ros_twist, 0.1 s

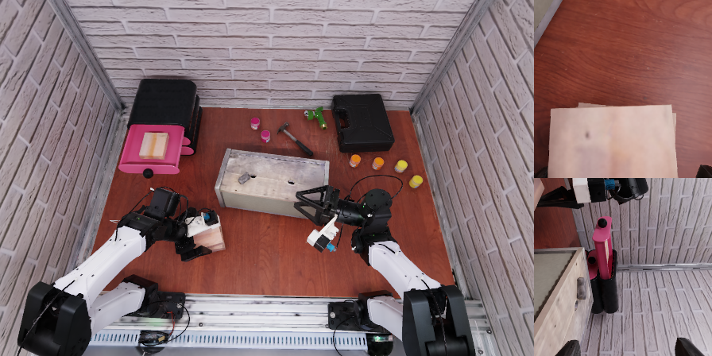R 247 -102 226, 21 98 -1, 3 1 100, 58. L 186 164 66, 16 -55 -82, -95 -32 2, 87. Camera -94 -28 961, 48 2 -88, 6 -100 1

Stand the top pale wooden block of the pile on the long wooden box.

right_twist: {linear: {x: 0.000, y: 0.000, z: 0.000}, angular: {x: 0.00, y: 0.00, z: 0.00}}
right_gripper: {position: 0.059}
left_twist: {linear: {x: -0.007, y: 0.003, z: -0.004}, angular: {x: 0.01, y: 0.04, z: -0.02}}
left_gripper: {position: 0.088}
